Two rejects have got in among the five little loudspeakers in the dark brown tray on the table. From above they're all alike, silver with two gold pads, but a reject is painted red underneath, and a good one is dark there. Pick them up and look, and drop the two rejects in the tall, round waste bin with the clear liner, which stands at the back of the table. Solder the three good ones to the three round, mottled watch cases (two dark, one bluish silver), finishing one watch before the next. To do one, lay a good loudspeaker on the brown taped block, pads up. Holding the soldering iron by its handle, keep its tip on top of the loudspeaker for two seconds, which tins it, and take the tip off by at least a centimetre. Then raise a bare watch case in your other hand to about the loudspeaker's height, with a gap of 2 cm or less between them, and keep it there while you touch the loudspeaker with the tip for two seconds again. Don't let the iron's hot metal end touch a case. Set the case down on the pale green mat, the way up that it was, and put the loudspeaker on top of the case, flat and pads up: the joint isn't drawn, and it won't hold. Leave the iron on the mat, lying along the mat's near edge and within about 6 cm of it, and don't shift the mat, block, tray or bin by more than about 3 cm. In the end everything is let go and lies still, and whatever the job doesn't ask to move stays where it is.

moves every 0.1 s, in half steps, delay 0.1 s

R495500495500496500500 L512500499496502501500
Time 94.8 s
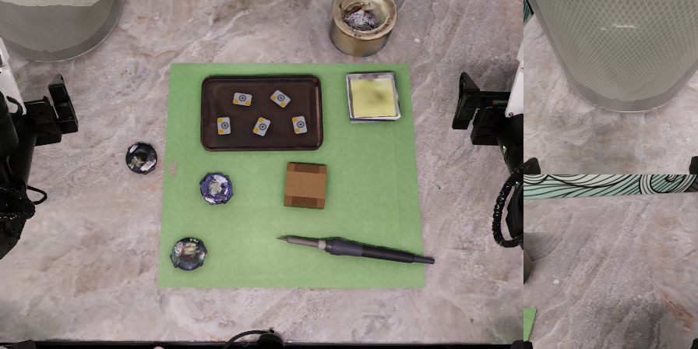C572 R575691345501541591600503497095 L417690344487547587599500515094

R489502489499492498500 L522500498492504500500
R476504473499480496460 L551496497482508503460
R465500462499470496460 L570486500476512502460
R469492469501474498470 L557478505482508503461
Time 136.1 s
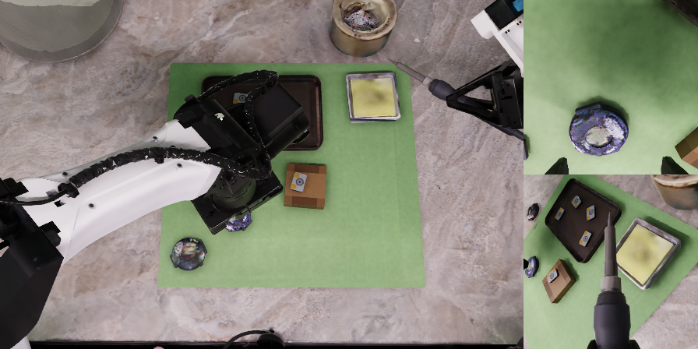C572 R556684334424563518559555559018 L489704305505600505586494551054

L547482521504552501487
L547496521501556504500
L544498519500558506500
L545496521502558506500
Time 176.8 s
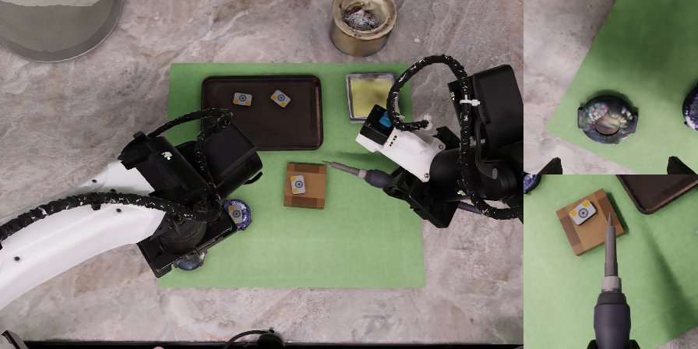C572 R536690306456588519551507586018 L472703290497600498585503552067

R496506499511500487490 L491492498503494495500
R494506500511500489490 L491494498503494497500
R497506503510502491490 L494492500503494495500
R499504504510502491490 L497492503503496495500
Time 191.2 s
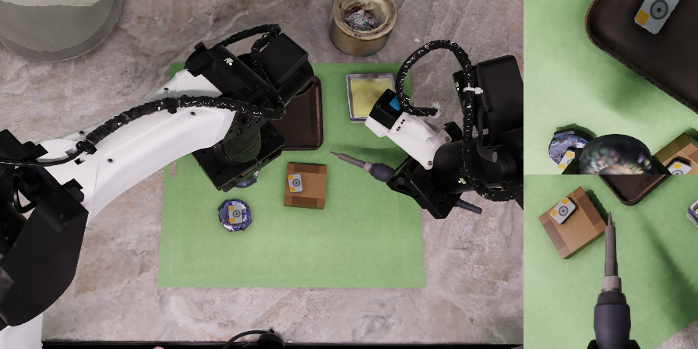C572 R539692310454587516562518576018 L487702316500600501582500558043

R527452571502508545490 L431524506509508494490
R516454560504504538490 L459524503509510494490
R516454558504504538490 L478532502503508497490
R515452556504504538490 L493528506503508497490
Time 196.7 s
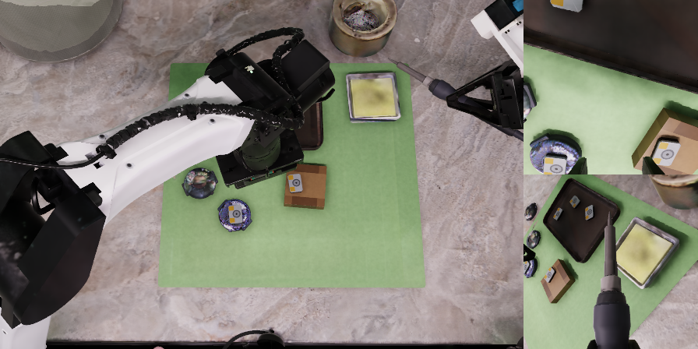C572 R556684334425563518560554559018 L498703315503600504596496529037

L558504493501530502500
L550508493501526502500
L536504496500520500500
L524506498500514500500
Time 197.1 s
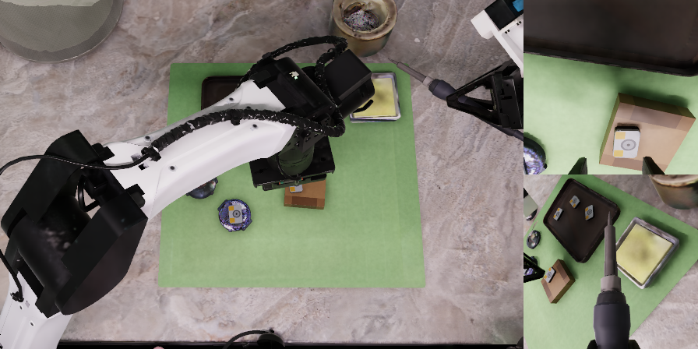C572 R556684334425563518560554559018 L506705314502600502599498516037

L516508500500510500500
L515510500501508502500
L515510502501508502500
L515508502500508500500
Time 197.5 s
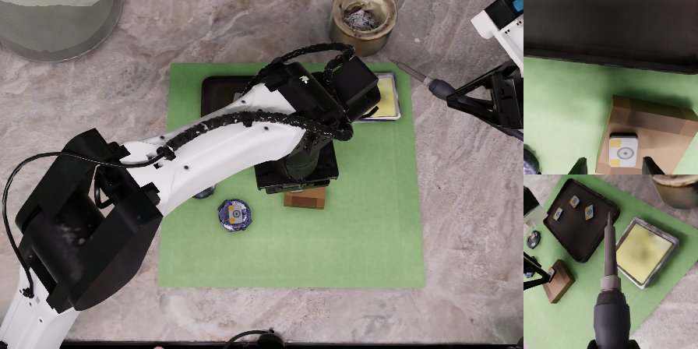C572 R556684334425563518560554559018 L507708313500600500599500512037

L516500504501506498500
L514502505502504499500
L513504503
L513506503
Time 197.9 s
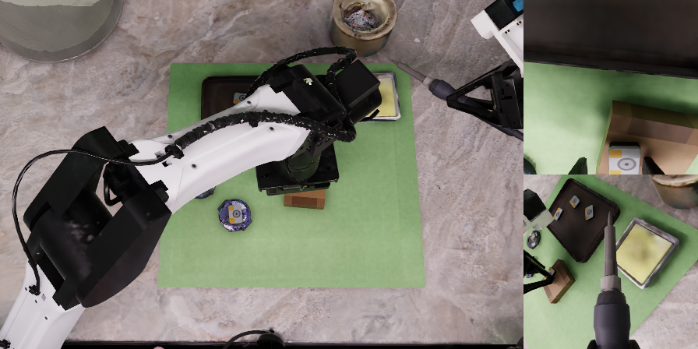C572 R556684334425563518560554559018 L507710313498600499599502511037

L513502503
L513502503
L513502503
L513502503
L513502503
L513502503
L509502504
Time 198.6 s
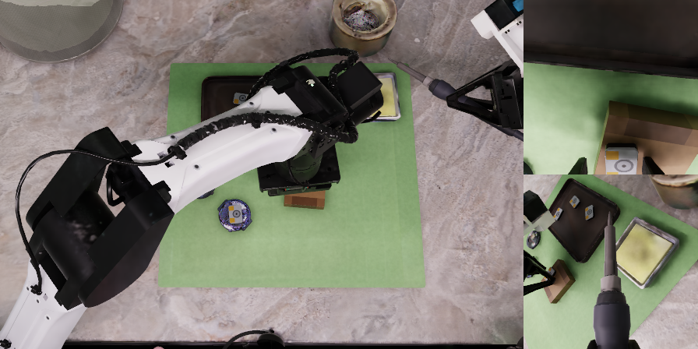C572 R556684334425563518560554559018 L507710312498600500599502511037

L505502505
L503502505
L503502503
hold
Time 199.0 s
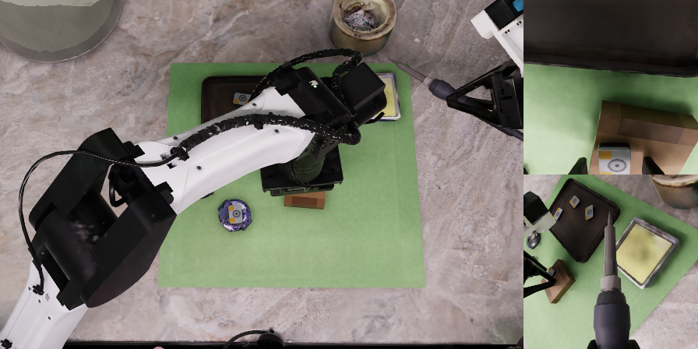C572 R556684334425563518560554559018 L508710313499600500600501510037

hold
L499502502498500501474
L498502501498500501474
L494502500499500502486
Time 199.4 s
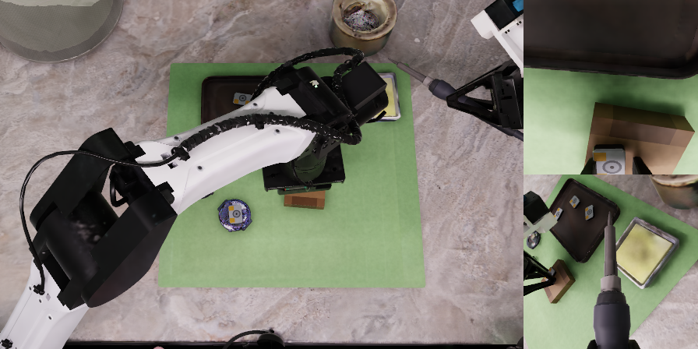C572 R556684334425563518560554559018 L509710313500600501600500510021

L495500497499500502494
L495500497499500502494
L493500498499500502494
L498486499500500500504
L501472502503500497500
L503452503506500492500
L508432506509500487500
L481424507510500489500
L455416508510500489500
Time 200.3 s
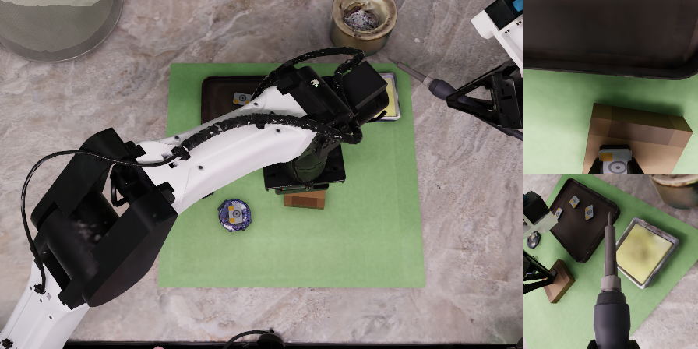C572 R556684334425563518560554559018 L509709313500600501600500509017

L428426509508500492500
L410446514507500494500
L409464516507500494500
L439472512509502494500
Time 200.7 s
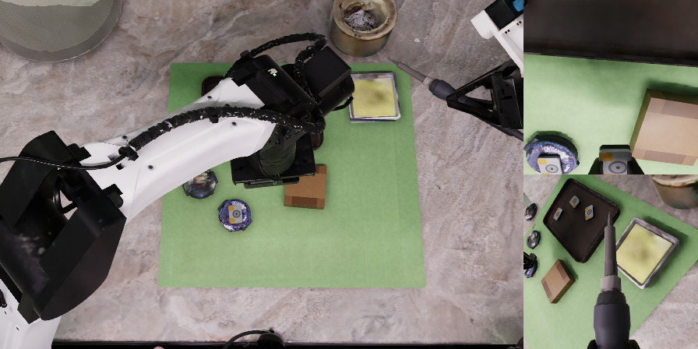C572 R556684334425563518560554559018 L497703313500600501600499510017

L446472515510504491500
L443470517512504491500
L432470518510504491500
L434478518510502491500
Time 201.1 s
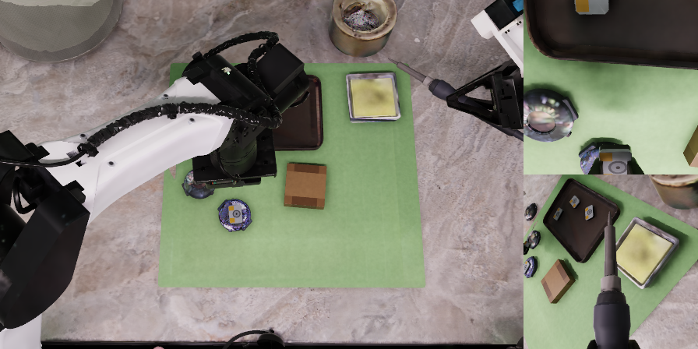C572 R556684334425563518560554559018 L486704314499600500600501509017

L450486515510504491500
L463492508511504493500
L477490508511504493500
L489490511511502493500
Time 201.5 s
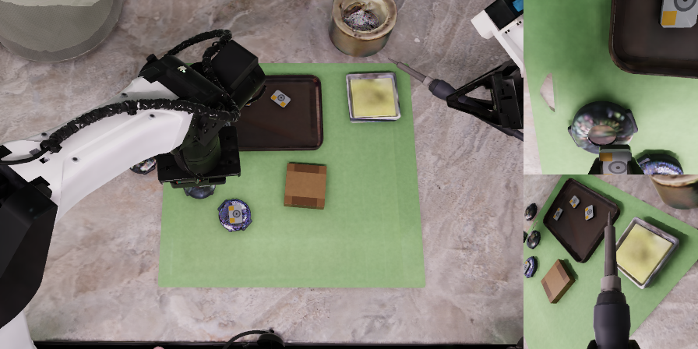C572 R556684334425563518560554559018 L476707314499600499600501508017

L497490511509502494500
L499490511509500494500
L496494507505500497500
L493498506
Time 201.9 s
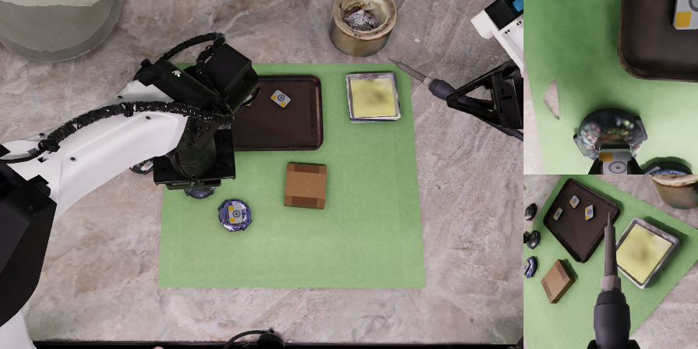C572 R556684334425563518560554559018 L475708314499600500600501507017

L495502505502498499500
L495506503
L495506503
L497500503
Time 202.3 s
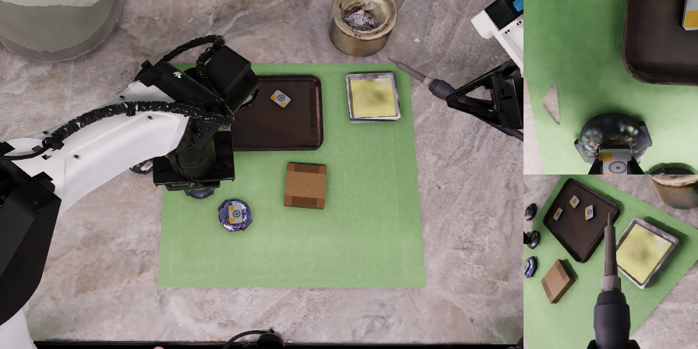C572 R556684334425563518560554559018 L475710314499600499600501507017

L497494505
L497492505
L497492505
L497492505
L497492505
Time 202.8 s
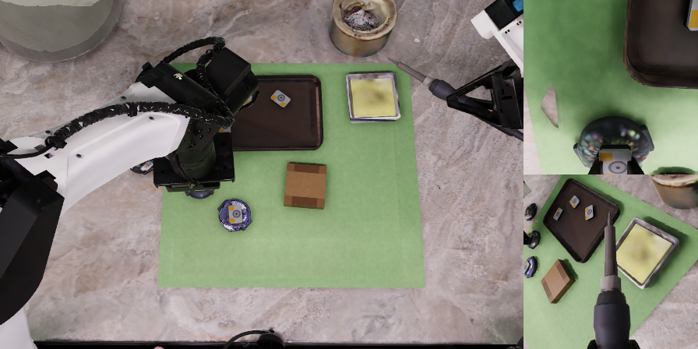C572 R556684334425563518560554559018 L475711314499600499600501507017

L497490505
L499490504
L499490504
L501490504
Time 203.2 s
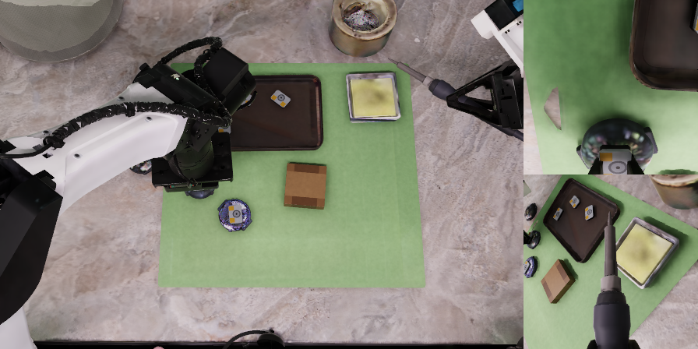C572 R556684334425563518560554559018 L474711314499600499600501507017

L501492502
L501494502
hold
hold
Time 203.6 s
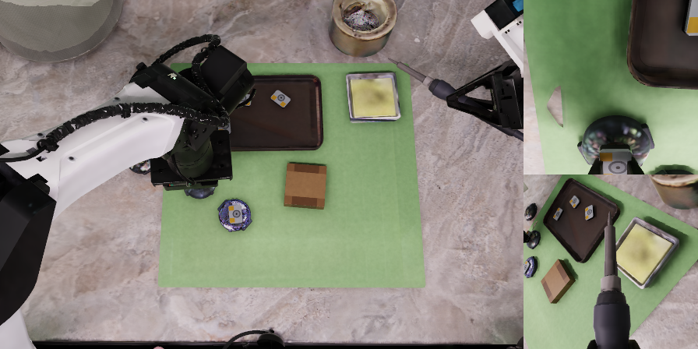C572 R556684334425563518560554559018 L474709314500600501600500507017

hold
L500500500498500501518
L500500500498500501518
L500500500498500501512
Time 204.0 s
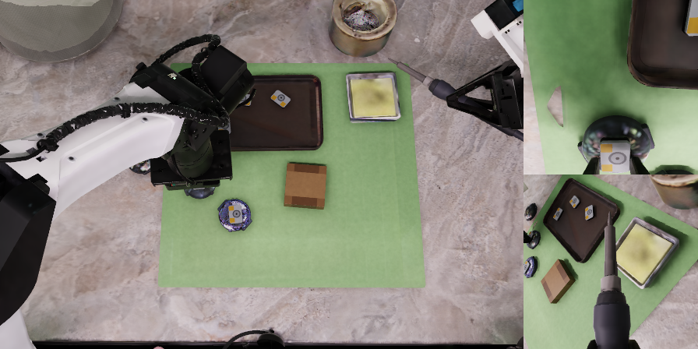C572 R556684334425563518560554559018 L474709315500600501600500507028

hold
hold
hold
L505486503503500497500
L508472508507500494500
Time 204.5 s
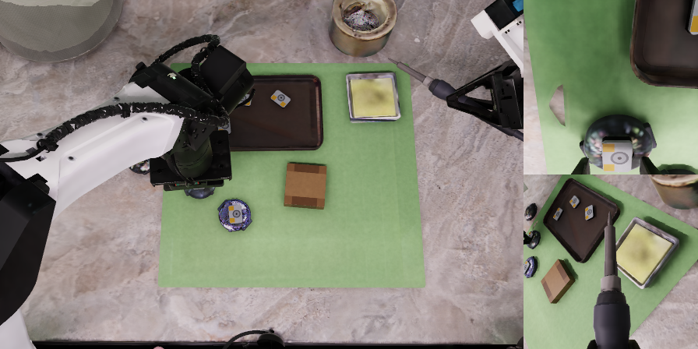C572 R556684334425563518560554559018 L474709314499600500600501508034

L511454511512500491500
L514434515517500487500
L523438539514500490500
L533452560507500494500
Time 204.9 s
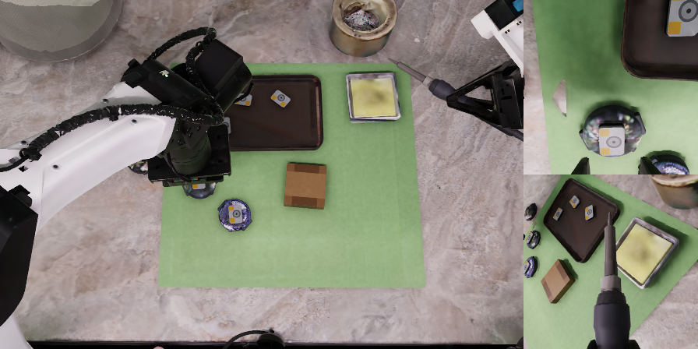C572 R556684334425563518560554559018 L475704316503600505600497507034

L537482577
L532516574493502504500
L525534562488502509500
L521546548488504509500
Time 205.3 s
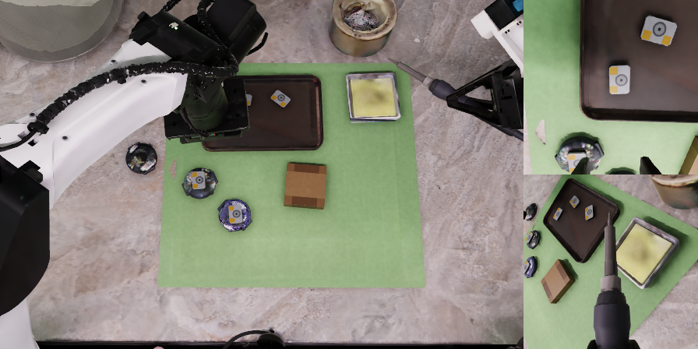C572 R556684334425563518560554559018 L482698330506599509599494509034

L518546537491504506500
L511546524493504506500
L507538517495502503500
L503536510495502503500
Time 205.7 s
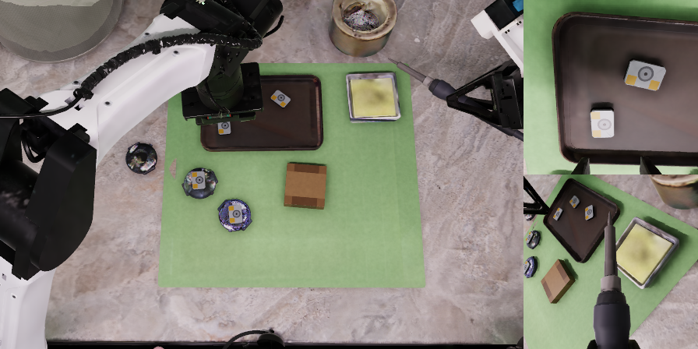C572 R556684334425563518560554559018 L485704336503600505600497509034

L499534504495502503500
L500534500495502503500
L500536500495502503500
L500534500495502503500
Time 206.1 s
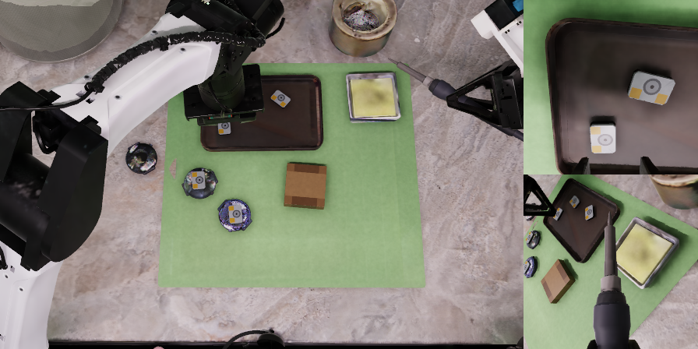C572 R556684334425563518560554559018 L485707336501600503600498509034

L502530501495502503500
L502530501495502503500
L502530501495502503500
L499526498495502503500
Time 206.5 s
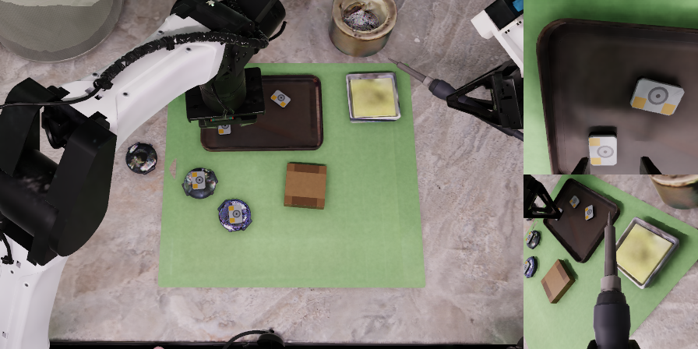C572 R556684334425563518560554559018 L485710337500600501600500509034

L499522496
L499518498
L499516498
L499516498
L499516498
L499514498
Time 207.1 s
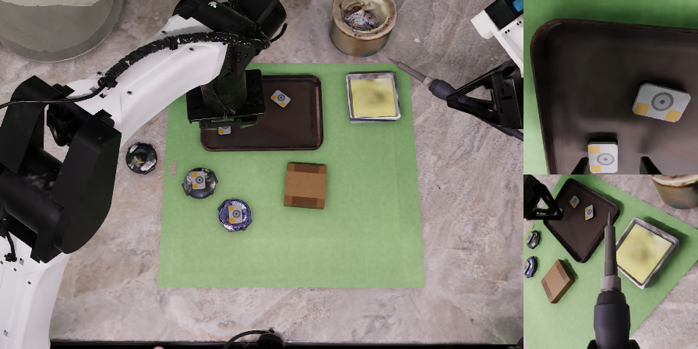C572 R556684334425563518560554559018 L485712336499600500600501509034

L500510500
hold
hold
hold
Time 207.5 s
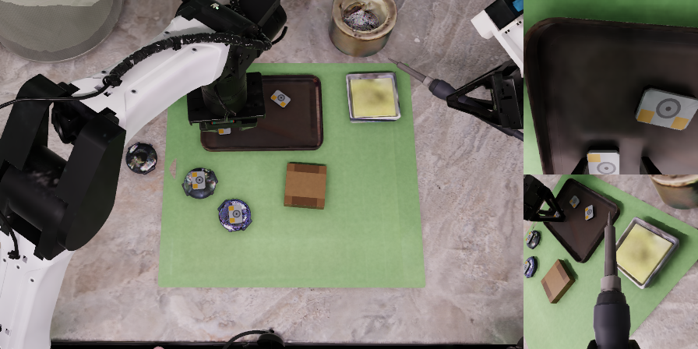C572 R556684334425563518560554559018 L484713336499600499600501508034

L503486503503500497500
L506472507507500494500
L506458509511500493500
L509446512514500490500
L503452510512500493493
L494462508509500494493
L493482504505500497500
L492496500
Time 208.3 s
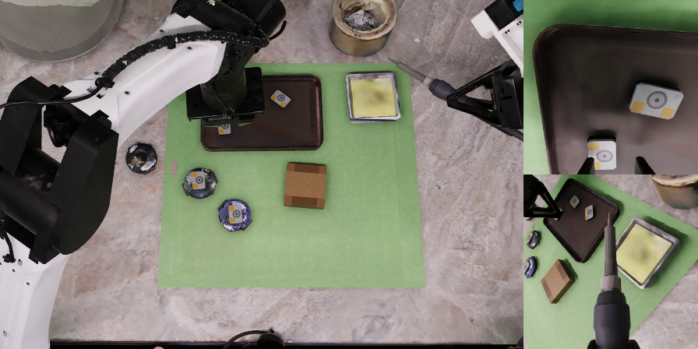C572 R556684334425563518560554559018 L484710337500600501600500508028

L495502495500500500500
L494506493
L494506493498500501500
L494512493
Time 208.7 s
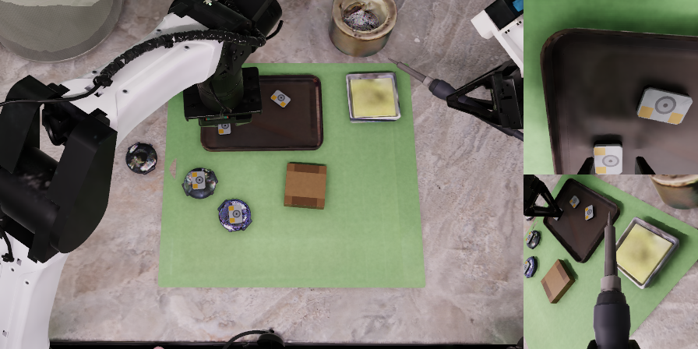C572 R556684334425563518560554559018 L484711337500600501600500508028

L494518491497500503500
L494518491
L494516491
L495512491
L496508493
L496508493
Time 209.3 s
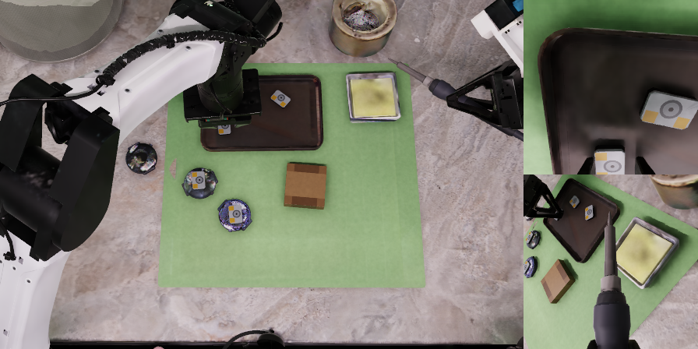C572 R556684334425563518560554559018 L483712337500600500600500508028

L496508493
L496508493
L497504497
hold
hold
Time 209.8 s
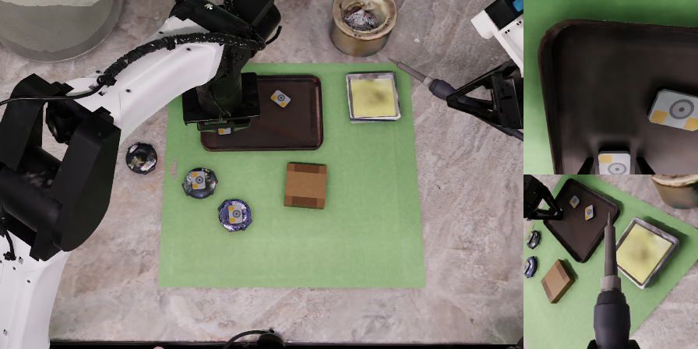C572 R556684334425563518560554559018 L483713336499600499600501508028

hold
L500500500500500500483
L499500498500500500483
L498500499500500500490
L497500497498500501494
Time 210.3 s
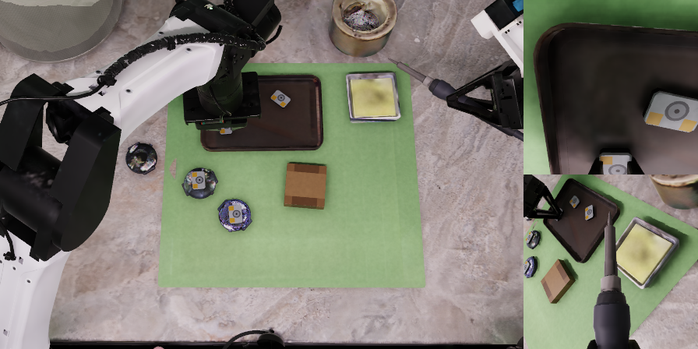C572 R556684334425563518560554559018 L483713337500600500600500508017

L497500497498500501494
L497500497498500501494
L498486501502500499504
L501472504505500497500
L504452507511500493500
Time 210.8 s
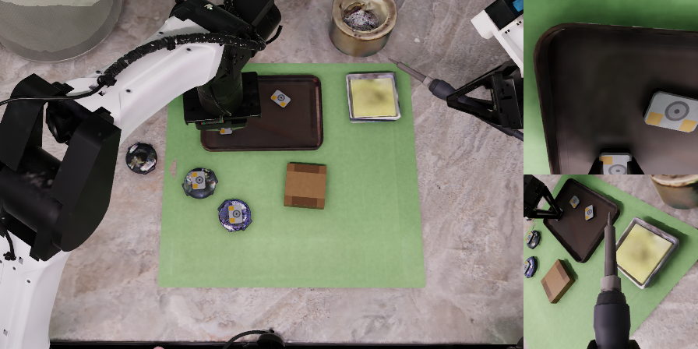C572 R556684334425563518560554559018 L483713337500600500600500508017

L507432511514500490500
L518416514517500479500
L528408513516500469500
L547410504515500457500
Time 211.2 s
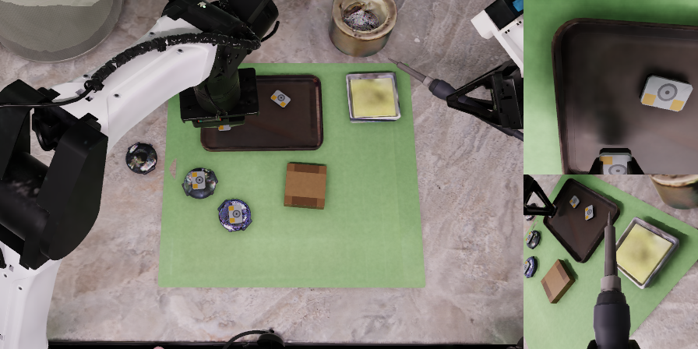C572 R556684334425563518560554559018 L483708336502600504600498508017

L566414499513502447500
L583414494513502441500
L596410497515502434500
L600406496515502432500
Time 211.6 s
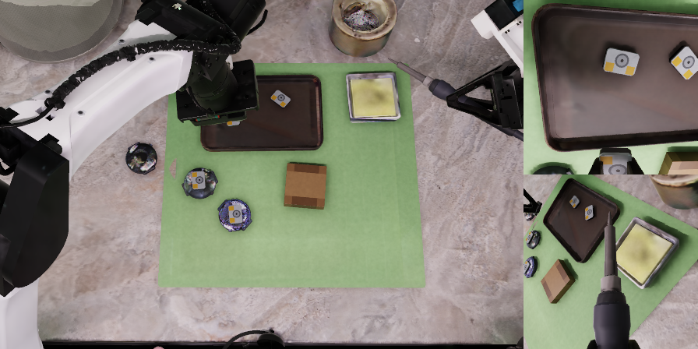C572 R556684334425563518560554559018 L488699334520598507598479507017

L603404497517502431500
L599406500516502436500
L595410499515502440500
L580420503512502451500
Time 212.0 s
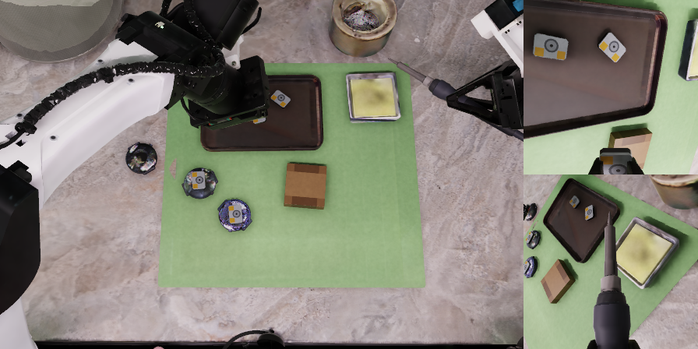C572 R556684334425563518560554559018 L497692332543589512590456507017

L564428506512502460500
L550438507510502468500
L538444504508502475500
L535446505509504479500
